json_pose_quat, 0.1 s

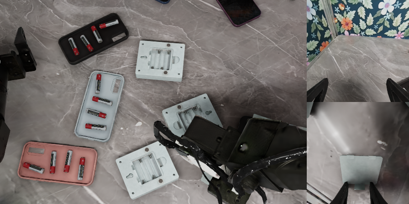R 114 -111 14, -2 -2 -100, 86 -52 0, 33. L 380 343 106, 96 17 -24, 17 -98 -2, 95. Camera 11 13 723, 35 3 -94, 1 -100 -3
{"right": {"position": [0.114, -0.111, 0.014], "rotation": [0.006, 0.871, 0.491, -0.013], "gripper": 0.033}, "left": {"position": [0.380, 0.343, 0.106], "rotation": [0.062, -0.785, -0.060, -0.613], "gripper": 0.095}}

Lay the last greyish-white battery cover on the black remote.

{"right": {"position": [0.114, -0.113, 0.005], "rotation": [0.014, 0.871, 0.491, -0.024], "gripper": 0.007}, "left": {"position": [0.380, 0.343, 0.107]}}
